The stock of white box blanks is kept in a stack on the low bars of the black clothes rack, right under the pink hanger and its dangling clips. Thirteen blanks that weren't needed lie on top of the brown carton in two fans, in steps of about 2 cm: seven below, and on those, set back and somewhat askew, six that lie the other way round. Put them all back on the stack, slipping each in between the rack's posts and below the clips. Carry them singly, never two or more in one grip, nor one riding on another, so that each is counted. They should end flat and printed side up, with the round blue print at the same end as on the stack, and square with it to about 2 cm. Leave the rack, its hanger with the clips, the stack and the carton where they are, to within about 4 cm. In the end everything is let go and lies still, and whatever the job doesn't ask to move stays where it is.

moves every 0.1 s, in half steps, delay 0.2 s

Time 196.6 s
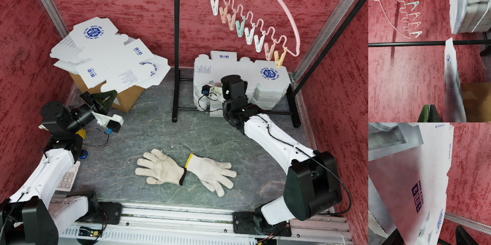C560 R555658380523548585513412546053 L448639360574498568500600504002

R483458428521492495500 L526528427486526498499
R484456439523486496500 L526532429486526498499
R480464438521472493500 L528532426486526498499
R473464439522462491500 L528530424486526498499
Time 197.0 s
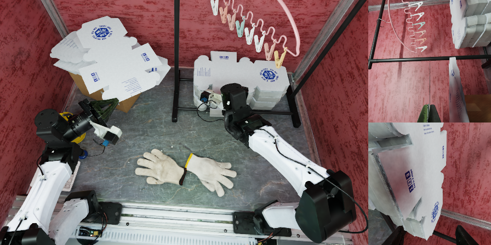C560 R552652369518540590511409539053 L453638349581497559500600504002

R469470440521452493500 L526528425486526498499
R464480444519444495500 L526530427484526497499
R462488443515440494500 L526532425484526497499
R462492443515438496500 L525532423484526497499
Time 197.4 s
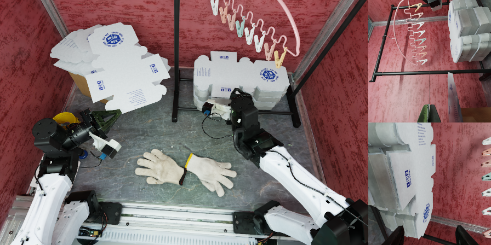C560 R549647360501531595503405530053 L456637338586497550500600505002

R463494441514436498500 L525534423482528497499
R459498439514434498500 L525534423482528497499
R456498436514434500500 L523532423484528499499
R452498434514434500500 L523530423484528499499
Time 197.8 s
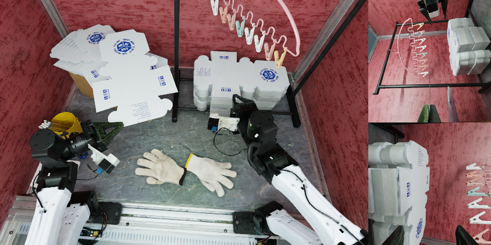C560 R547644353476523594497403524053 L460638327591498541501600505002

R454498432514434502500 L524530425486528500499
R456498430514434502500 L528530427486528500499
R459500429514436502500 L531530434488530500499
R457502426514434504500 L534526443490530500499
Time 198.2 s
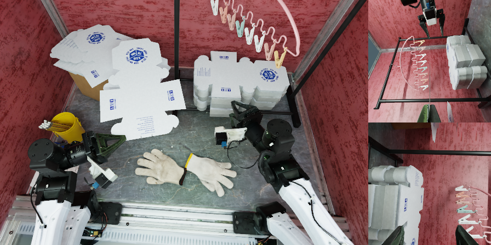C560 R544642346451516586495401515053 L463639316596498529500600505002

R460502423514434504500 L534526453490530500499
R464502423514434504500 L535526461492530501499
R468500424513436506500 L531526473491526503499
R472502425511436506500 L529524486491524503499
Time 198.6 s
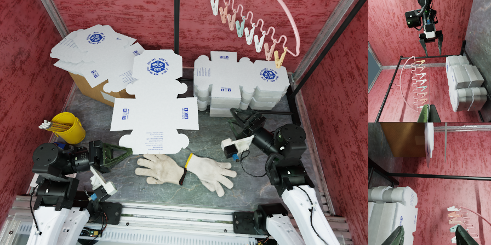C560 R541640338430509571495400508053 L469640306599499511501600503002

R476506433509442506500 L525522498493518503499
R479508442505448505500 L522518502496514501499
R478516460501460506500 L512512502500508500499
R476520474497470506500 L506508503
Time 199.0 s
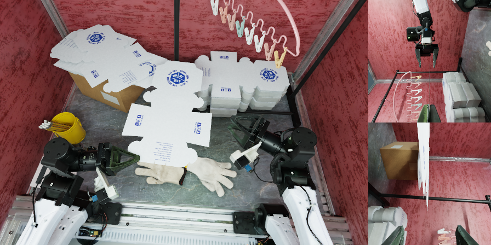C560 R539637331414501552497400498053 L474642303600500498500600498002

R463522488495480505500 L502510502
R456520499495486505500 L500512502
R462522500493492503500 L500514502
R471520505493498503500 L500514502
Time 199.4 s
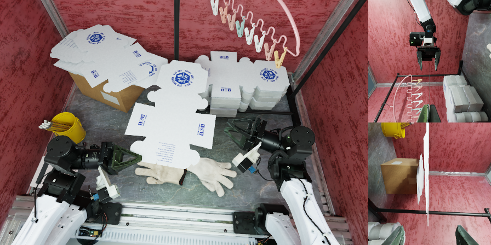C560 R534639330408499539500400498053 L475641303600500496500600500002

R476520508494502501500 L500512502
R474524510492502501500 L500508500
R478522511492504501500
R486518510494504501500
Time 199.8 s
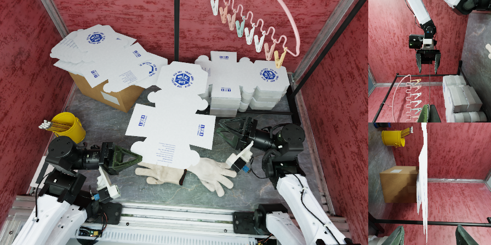C560 R529640330407499536501400499053 L475643303600500496500600499002

R487514508
R485514508
R481514505
R485512508
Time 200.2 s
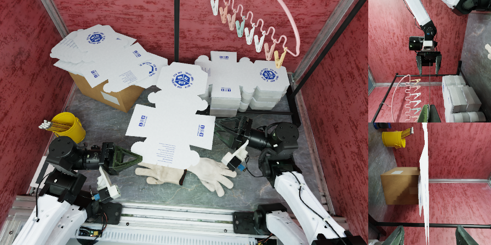C560 R527641331407499536501400500053 L475643303600500496500600499002

R491512507
R495510505
R497508504
R498508502
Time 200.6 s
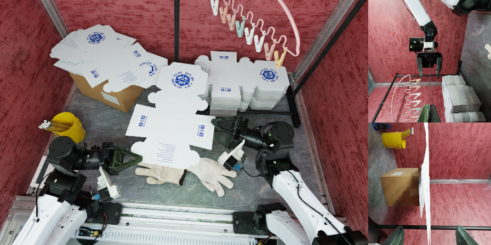C560 R525642332407499536501400501053 L475643303600500496500600499002

R498508500
R498508500
R498508500
R498508500
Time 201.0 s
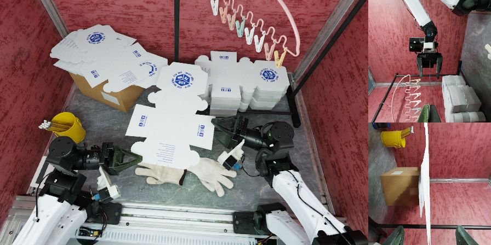C560 R525641332407499537501400501053 L475643303600500496500600499002

R500508498
R500508498
R500508498
R500506498
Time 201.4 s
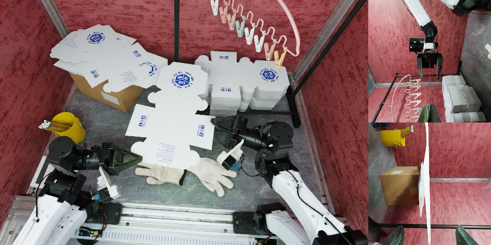C560 R525642332407499538501400501053 L475643303600500496500600499002

R500506498
R500504498
hold
hold
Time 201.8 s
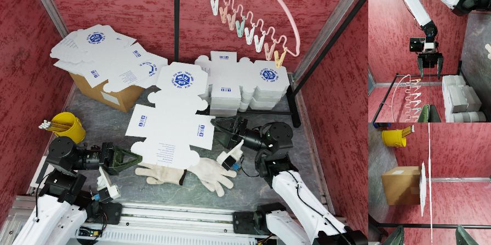C560 R525643332407500538501400502053 L475643303600500497500600499002

hold
hold
R500500500500498500460
R500500500500498500460
R500500500500498500464
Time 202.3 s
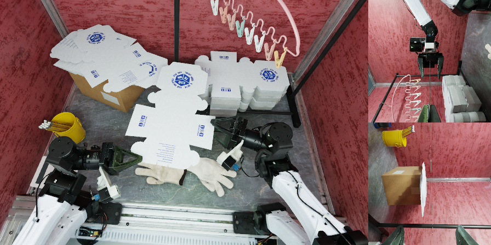C560 R525643332407500538501400502036 L475643303600500497500600499002

R500500500500498500485
hold
hold
hold
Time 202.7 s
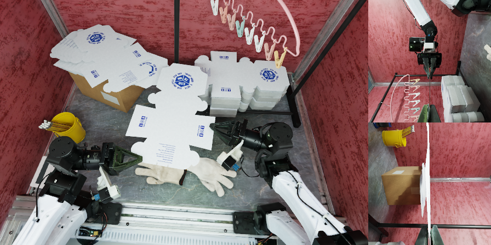C560 R525643332407500538501400502001 L475644303600500497500600498002

hold
hold
hold
hold
hold
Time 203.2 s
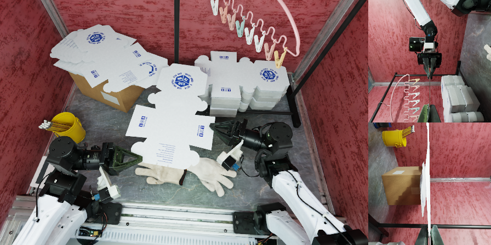C560 R525643332407500537501400502001 L475644303600500497500600497001

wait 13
L500498500502500500540
L500498500502500500540
L500500500498500500540
R503496507502506500499 L500502500496500501515
R503496509502508500499 L500504500494500501508
R503496509502506500499 L500504500492500501500
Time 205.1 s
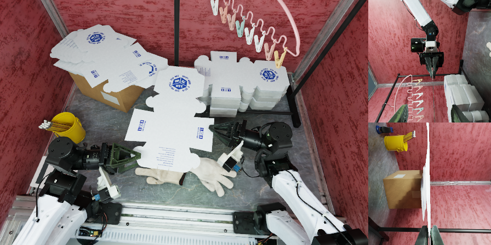C560 R524643331406500534501400503001 L475643303600500497500600502053

R505496509502506500499 L500504500494500501500
R505496507502506500499 L500504500494500501500
R501496504 L493506495493502503500
R502496502 L485506492493506503500
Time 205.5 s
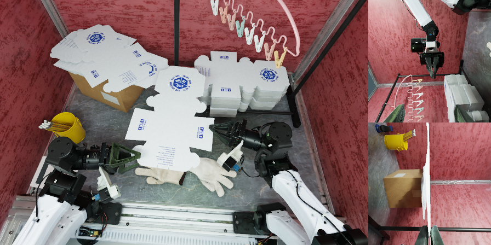C560 R524643331407500535501400503001 L475643303600500497500600501054

R509498497 L476504500494498501500
R517500493 L468504509496490499500
R530502501500510500499 L468504525498476500500
R539508506498520500499 L469510542496466501500
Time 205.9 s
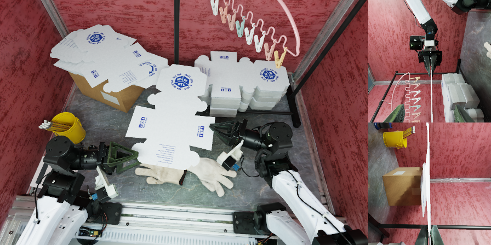C560 R526642332408500538501400501001 L471643305600500501500600499054

R542518519496532501499 L472514548494462501500
R544526529494542501499 L473512552496458499500
R544532543492552501499 L467508553502458500500
R547530550494558501499 L459508554504460501500
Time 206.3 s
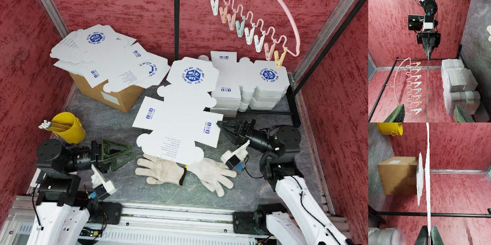C560 R532641334413498550502400498001 L467643310598500517500600498054

R546530554493560503499 L446512560502462500500
R544530554495560503499 L440514559504464501500
R546528552495560503499 L438514561506468503500
R549524550498562502499 L437518563504472503500
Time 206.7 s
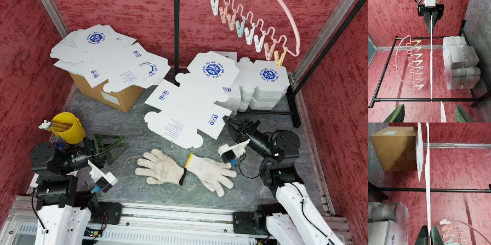C560 R538642340430498571502400499001 L459642320592499540500600502054

R551518547500560502499 L441518567504474503500
R552518545502560502499 L444518570506474503500
R554518545501560504499 L450518573508476503500
R554516543503560505499 L451518581510474504500
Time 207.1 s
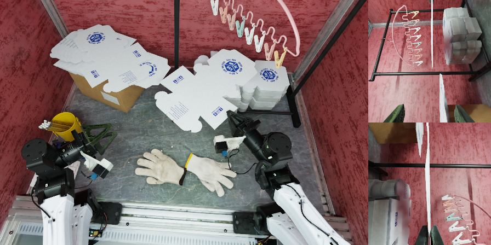C560 R543644346452498588502400499001 L449643330584500554500600500054

R554510541505562505499 L452518587510474504500
R554504539507564505499 L454518588512474504500
R551502538507564505499 L456518586512478504500
R551496538509564506499 L456514584514480504500
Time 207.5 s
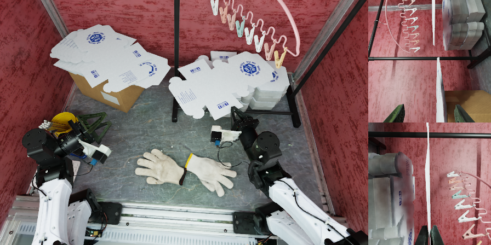C560 R548649353477501597502400502001 L442647343578500563501600498054

R544488541509560508499 L459510579513484506500
R537482544511556508499 L459502577513486506500
R526484551507546507499 L472492571515486506500
R515492557503536509499 L481492566513488506500
